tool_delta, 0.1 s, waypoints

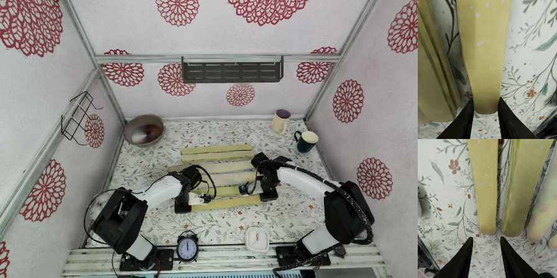R 243 834 357, 1 100 -1, -10 1 99, 46. L -108 870 314, -1 100 -1, 11 -1 -99, 35. Camera 892, 0 77 63, 100 0 0

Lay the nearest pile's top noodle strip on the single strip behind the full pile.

R500500500500500499501 L498502494500500499489
